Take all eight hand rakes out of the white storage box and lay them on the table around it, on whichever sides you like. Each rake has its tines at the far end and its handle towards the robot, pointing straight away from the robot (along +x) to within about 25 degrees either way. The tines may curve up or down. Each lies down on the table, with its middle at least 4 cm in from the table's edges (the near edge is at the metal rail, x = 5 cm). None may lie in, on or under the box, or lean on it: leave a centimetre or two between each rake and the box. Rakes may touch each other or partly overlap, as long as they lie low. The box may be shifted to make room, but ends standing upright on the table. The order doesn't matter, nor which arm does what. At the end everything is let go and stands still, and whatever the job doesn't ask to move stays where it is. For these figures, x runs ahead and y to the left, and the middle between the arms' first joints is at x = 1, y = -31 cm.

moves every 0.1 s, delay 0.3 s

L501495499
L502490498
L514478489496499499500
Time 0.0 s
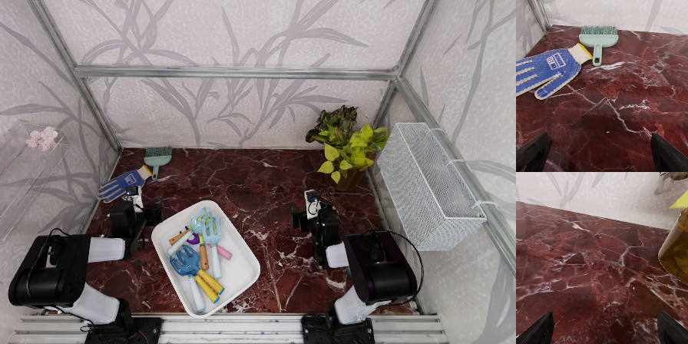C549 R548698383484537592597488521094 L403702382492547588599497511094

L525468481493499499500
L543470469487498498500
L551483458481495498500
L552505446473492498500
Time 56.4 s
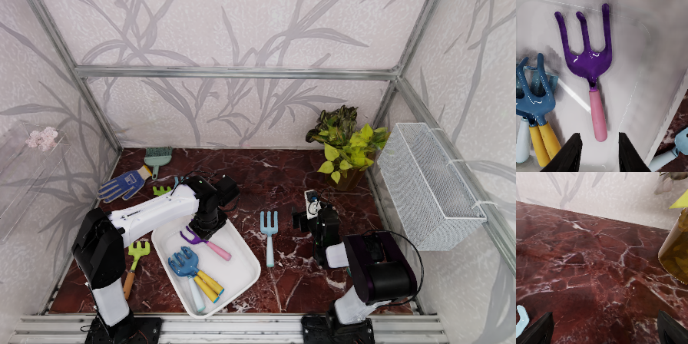C549 R548698383484537592597488521094 L467694350494599510564496577035

L499501496498498503500
L499501496498499503500
L499501496498500503500
L499500496
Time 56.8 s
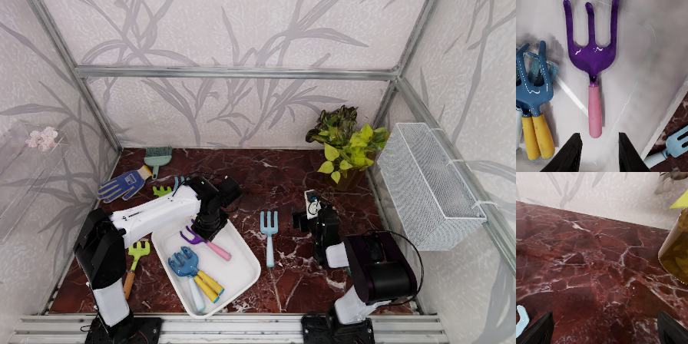C549 R548698383484537592597488521094 L467694350495599510558495581035

L499500497
hold
hold
hold
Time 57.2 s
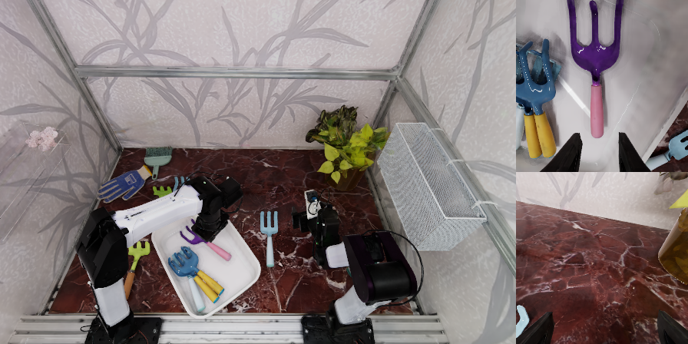C549 R548698383484537592597488521094 L467694349493599508558498581035

hold
L499508501
L498515500
L496533500501499500500
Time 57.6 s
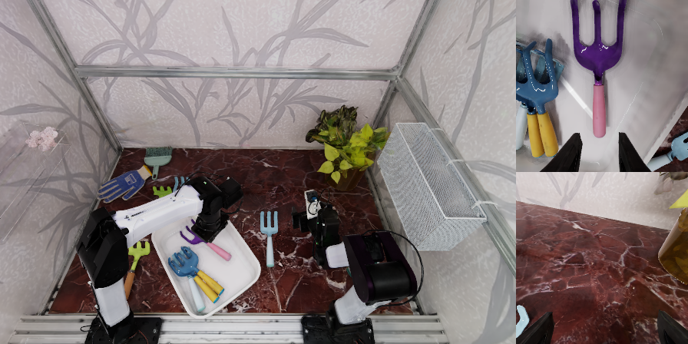C549 R548698383484537592597488521094 L467694349492599508558498581035

L494548500
L496551504
L500548509503499498500
L503537512504500497500
L502529512504500496500
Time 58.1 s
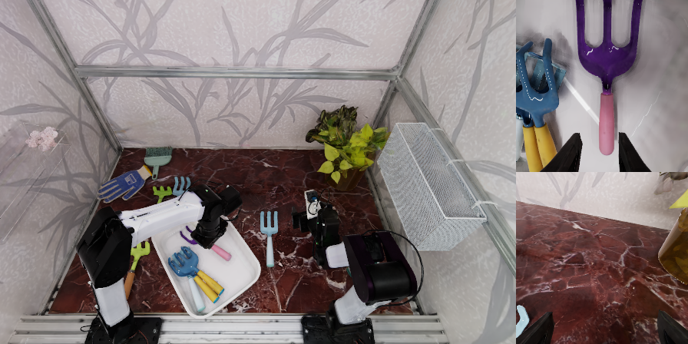C549 R548698383484537592597488521094 L464705346489599505558502581035

L501518511504499497500
L499513507503500498500
L499508506
L497506504
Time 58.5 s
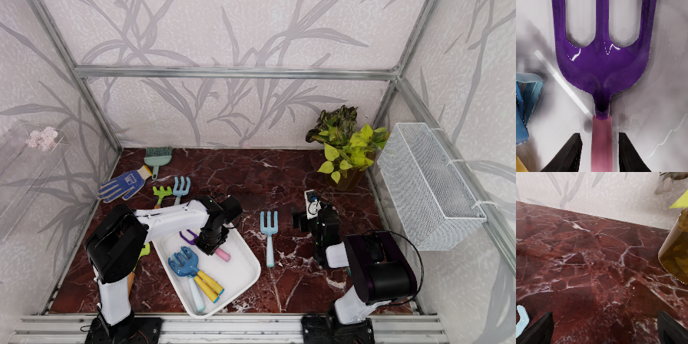C549 R548698383484537592597488521094 L465715347491599507558500582035

L496505503
L495505502
L495505502
L496503501
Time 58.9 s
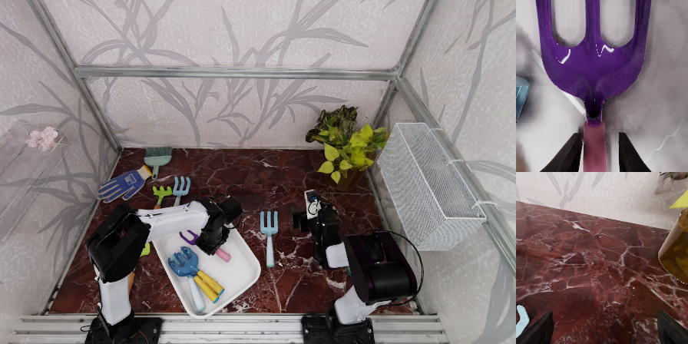C549 R548698383484537592597488521094 L466716348492599508558498582035

L498501502
hold
hold
hold
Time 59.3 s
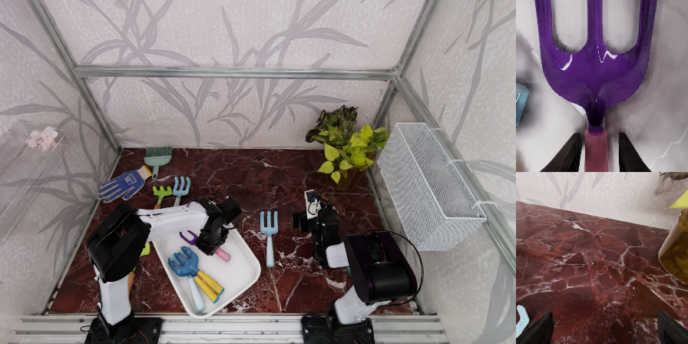C549 R548698383484537592597488521094 L465717349492599508558498582035

L499500500500499500465
L499500500500499500465
L499500499500499500481
L498500498500499500481
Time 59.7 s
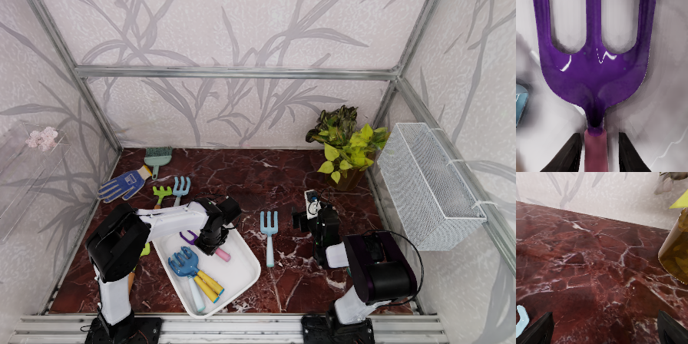C549 R548698383484537592597488521094 L465717349492599508558498581020

L498496498500499500481
L498491498
L498476497
L497460497
L494441493
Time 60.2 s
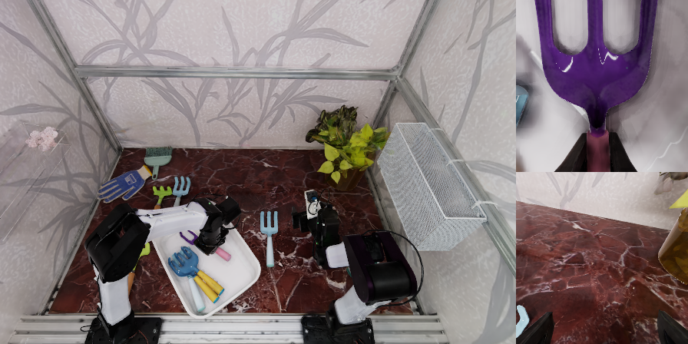C549 R548698383484537592597488521094 L465717349492599509558497581020

L493427490
L485433480
L477444472
L480466474497500502490
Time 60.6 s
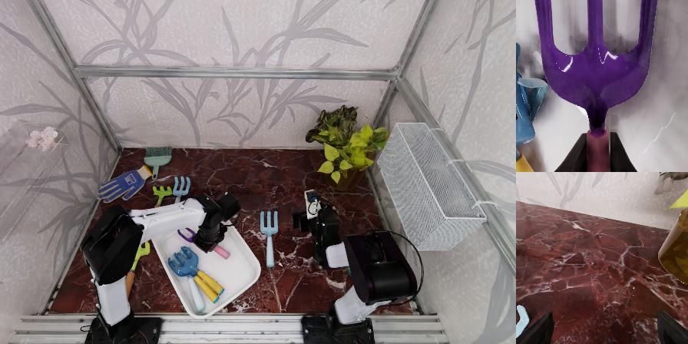C549 R548698383484537592597488521094 L464706348493599509558497581020

L487480482497500502490
L493491488497500502490
L497494492
L498494493
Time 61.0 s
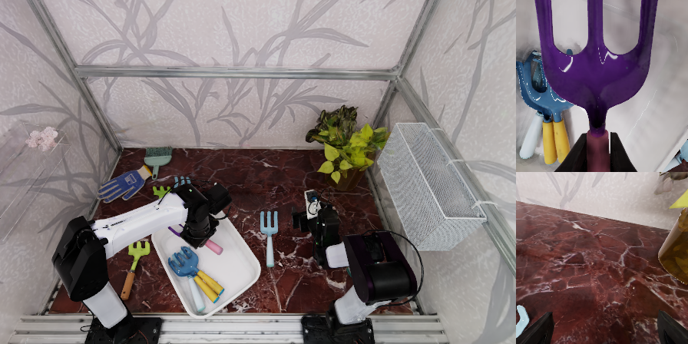C549 R548698383484537592597488521094 L460693344493599510558495582020

L499494493
L499494495
L500494497
L502495499
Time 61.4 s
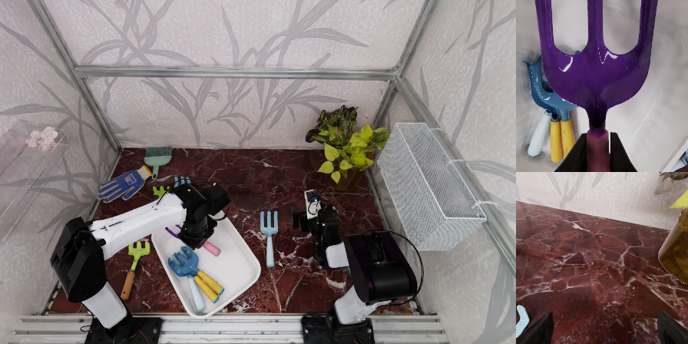C549 R548698383484537592597488521094 L458693343492599508558498582020

L503495500
L504496501
L504497501
L503498501
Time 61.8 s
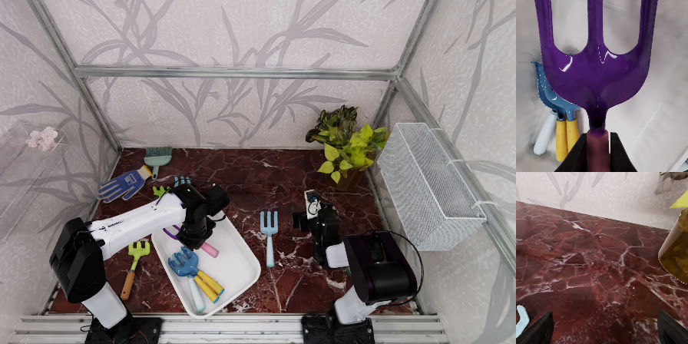C549 R548698383484537592597488521094 L458692342491599508557499582020

hold
hold
hold
L505500504500503500490
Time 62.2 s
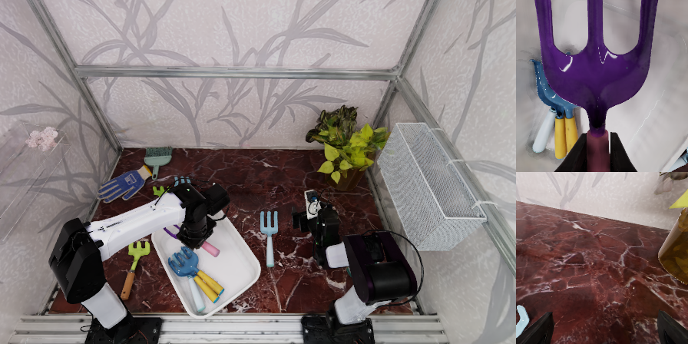C549 R548698383484537592597488521094 L458692342492599508557498582020

L509500507500506500490
L523501518500517500490
L535506527499527501490
L546511536499537502490
L551513540499543503490
L553512542500546503490
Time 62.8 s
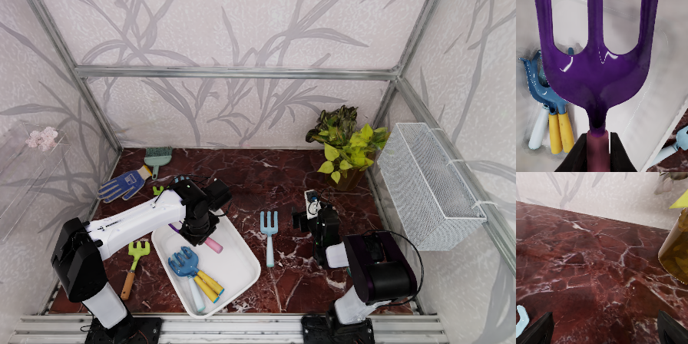C549 R548698383484537592597488521094 L465688347496599512565494575020

L553511542501548503490
L548512538501546504490
L543513534501544506490
L531523524500535507490
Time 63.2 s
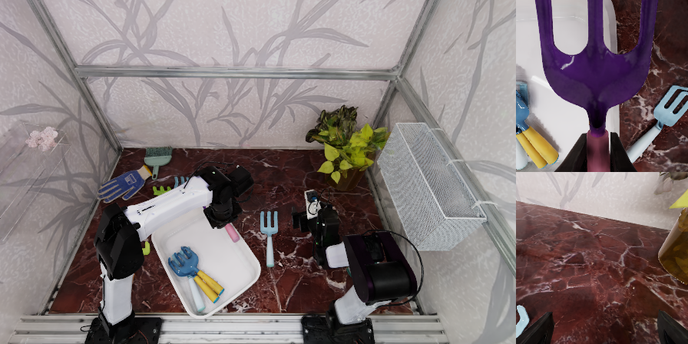C549 R548698383484537592597488521094 L483689361502599515590492543020

L521534515498528507490
L509552505496518508490
L505563504496511506490
L504566504496507505490
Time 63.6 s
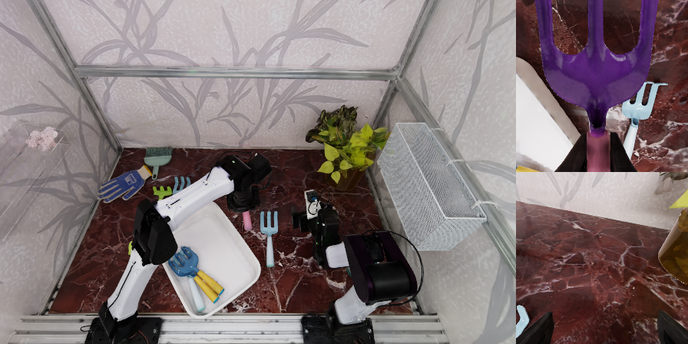C549 R548698383484537592597488521094 L495691370506598517599493509020

L505566505497504503490
L507555507499503501490
L506546506
L505533506
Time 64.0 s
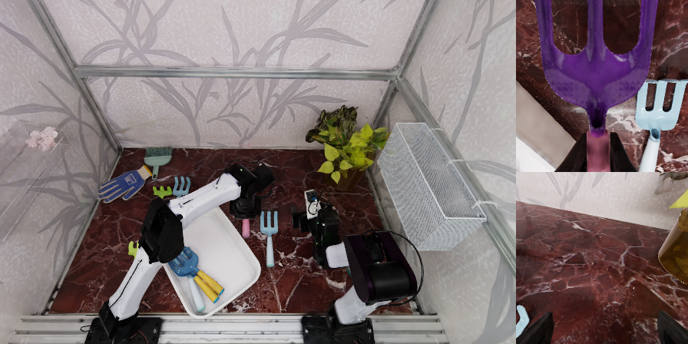C549 R548698383484537592597488521094 L495705370500599511600500501020

L504527506
L503523504
L501522503
L500522502498501502490
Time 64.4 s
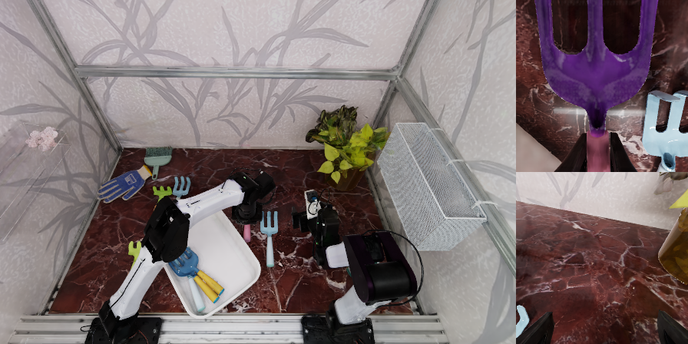C549 R548698383484537592597488521094 L496712370501599511600499501020

L499522501498501503490
L499522501498501503490
L500518501
L500509502
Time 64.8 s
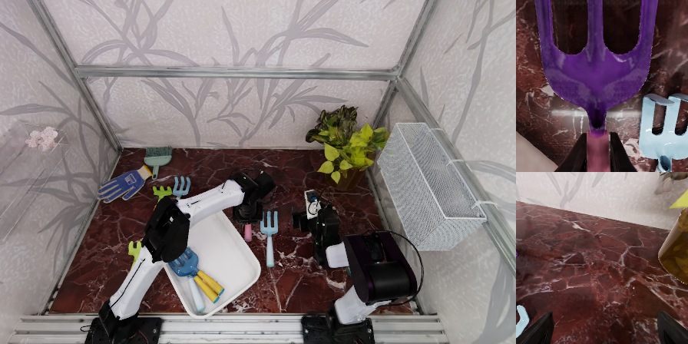C549 R548698383484537592597488521094 L496713371501599511600499500020

L501501503
hold
hold
hold
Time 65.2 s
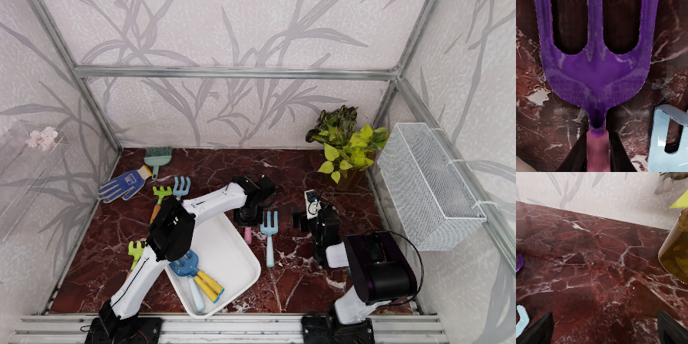C549 R548698383484537592597488521094 L496717371500599510600500499020

L499500500500500500517
L499500500500500500517
L500500500500500500515
hold
hold
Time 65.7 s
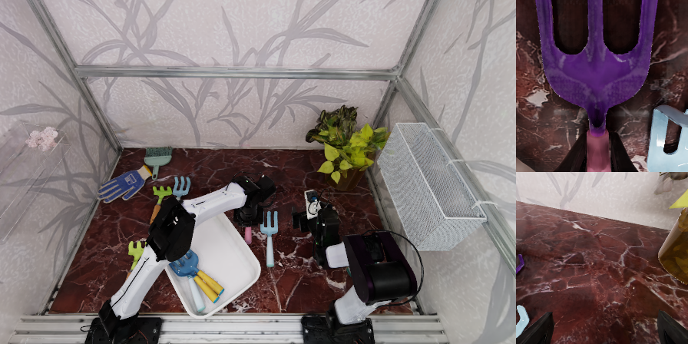C549 R548698383484537592597488521094 L496717371500599510600500499035

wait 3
L499494500
L499488500501500499500
L499469499
L499450498503500498500
L493435489503494497500
L483430478504488497500
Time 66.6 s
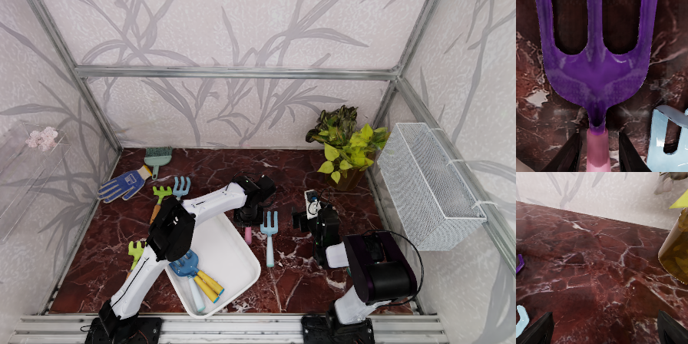C549 R548698383484537592597488521094 L496717371500599510600500499035

L469439459503478498500
L460454445502470499500
L455474436501464500500
L456486438502459499500
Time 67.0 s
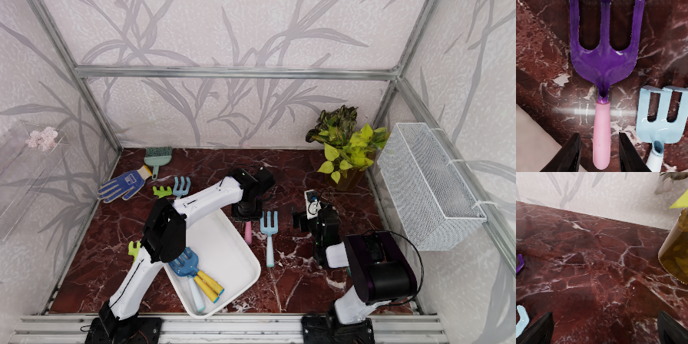C549 R548698383484537592597488521094 L493701367501599513600498507035

L456492440504457499500
L458491443506456498500
L462494448508457497500
L463499451508459498500
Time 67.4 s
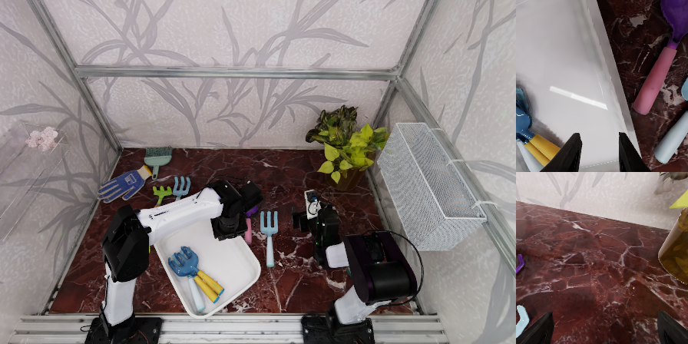C549 R548698383484537592597488521094 L478697345493599510592503539035

L470510463507465498500
L477518473506472499500
L487517487505480498500
L495514495504487498500
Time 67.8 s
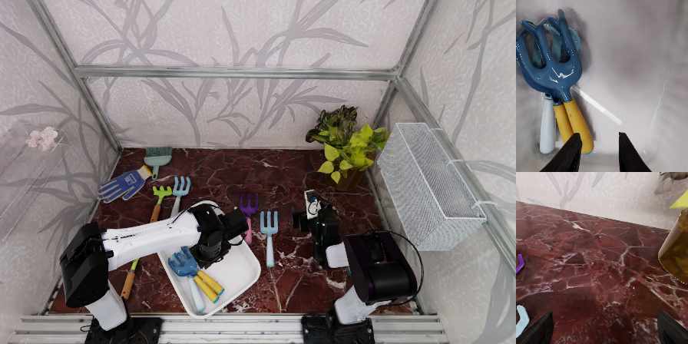C549 R548698383484537592597488521094 L466698328488599512572500569035

L500505500504492497500
L500501501503496497500
L498499499502498499500
L496498498
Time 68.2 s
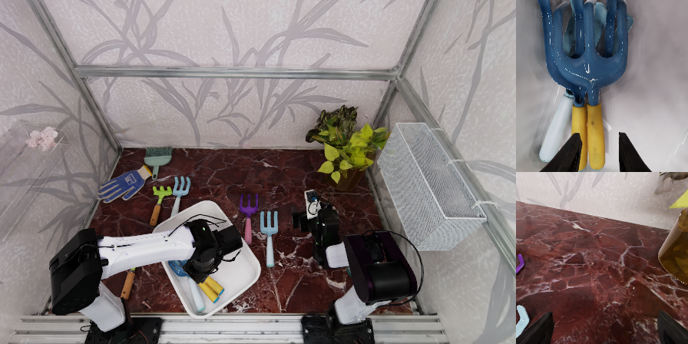C549 R548698383484537592597488521094 L463704324487598512561498579035

L496497498
L495497498
L496497498
L496497498
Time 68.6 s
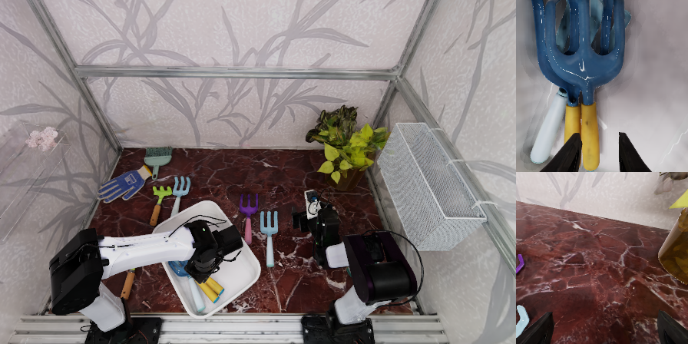C549 R548698383484537592597488521094 L464705325488598513560497580035

L497498499
L497499499
L497500499
L498500499
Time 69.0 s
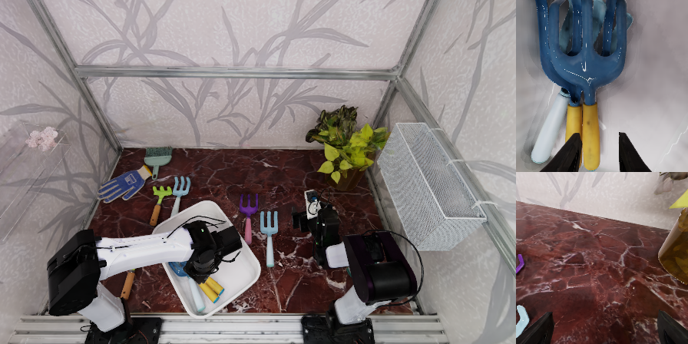C549 R548698383484537592597488521094 L463704325489598514559495580035

L498500499
hold
hold
hold
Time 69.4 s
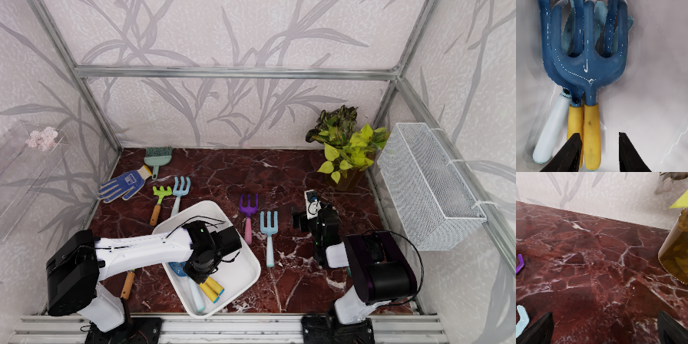C549 R548698383484537592597488521094 L463704324488598514559496580035

hold
L500504501
L500507502
L499514503
L501520505
L502523507
L504523509
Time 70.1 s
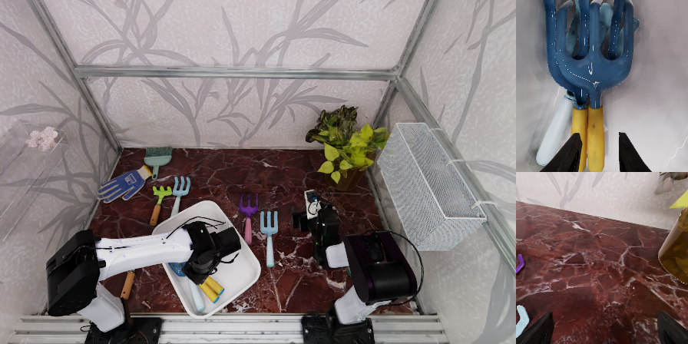C549 R548698383484537592597488521094 L461705324486598513559497580035

L505521509
L505518508
L504515507
L503516507
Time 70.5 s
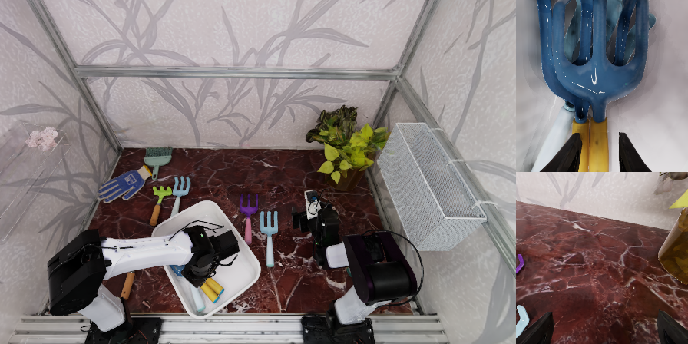C549 R548698383484537592597488521094 L460710324486598513559498580035

L503516507
L503515507
L503515506
L503515506
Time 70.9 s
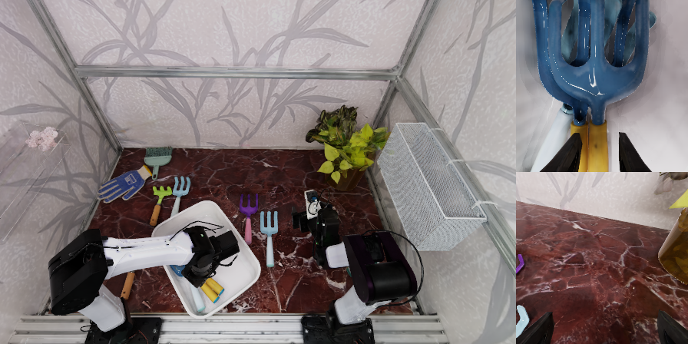C549 R548698383484537592597488521094 L460710324486598513560498580035

L503515506
L503515506
L503515506
L503515506
L505509506
L506503507
L506501506
L508500507
L509500507
L509501508502499498500
L509503508
L508505508
L508507508
L508509508
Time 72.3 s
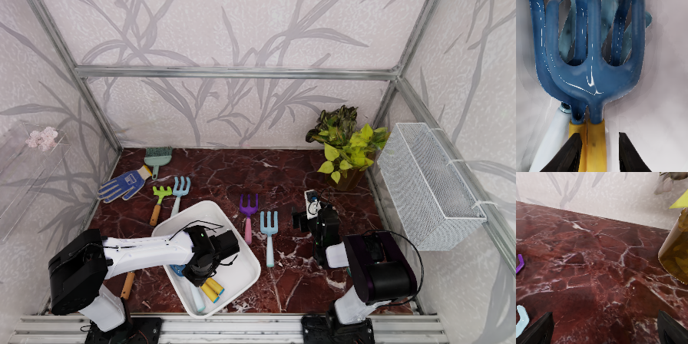C549 R548698383484537592597488521094 L461710324487598514560497580035

L506511507
L504513506
L501513505
L499513504
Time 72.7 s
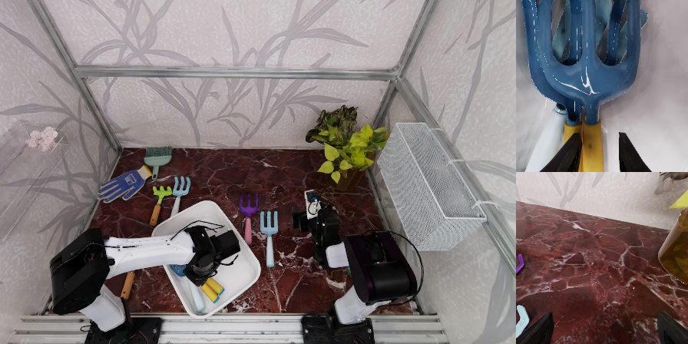C549 R548698383484537592597488521094 L462711325487598515560496580035

L499511503
L500509503
L500507502
L500507502
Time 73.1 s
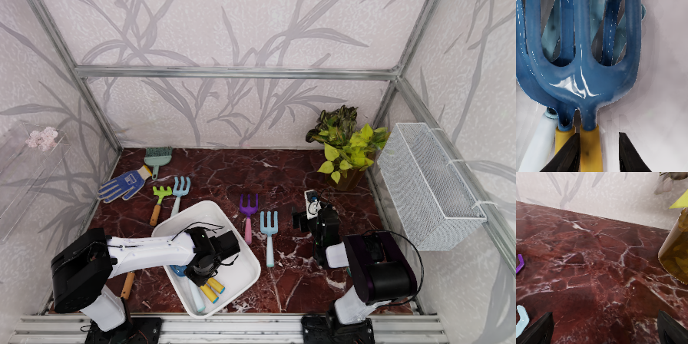C549 R548698383484537592597488521094 L462713326489598516559494580035

L500507502
L500507502
L500506502
L500504501
hold
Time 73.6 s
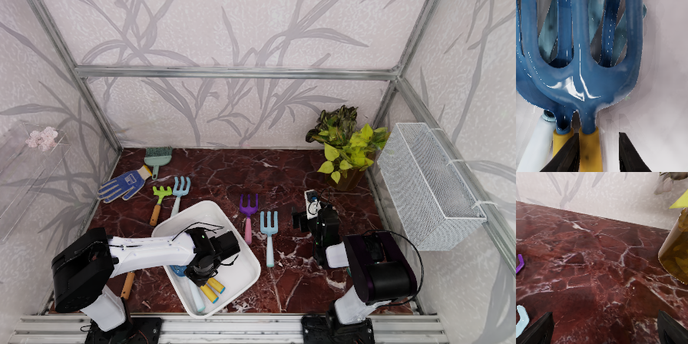C549 R548698383484537592597488521094 L462714326488598515559494581035

hold
hold
hold
L501500499499500500464
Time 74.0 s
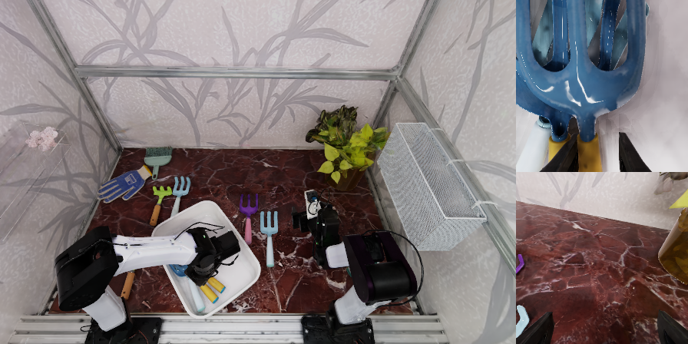C549 R548698383484537592597488521094 L461715326488598515559495580035

L501500499499500500464
L501499500499500500482
L501499500499500500482
L501499500499500500482
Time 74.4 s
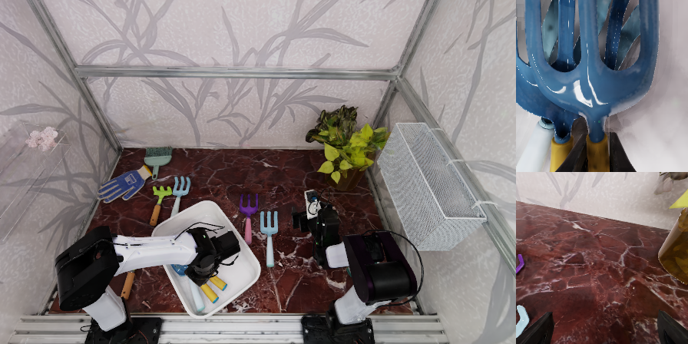C549 R548698383484537592597488521094 L461715326488598515559495580019

hold
hold
L502495499
L503491499
L504477498
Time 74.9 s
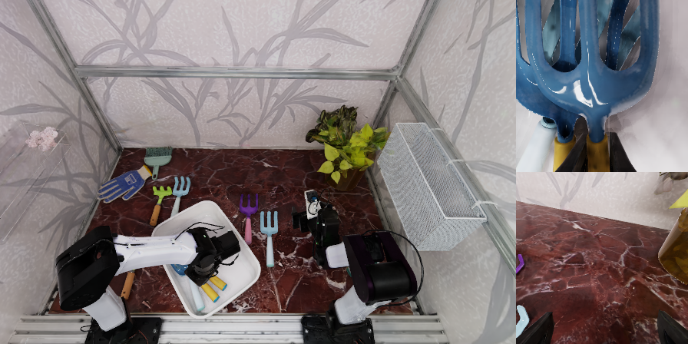C549 R548698383484537592597488521094 L461715326487598515559496581019

L505464498
L502450497
L497441495
L481444483
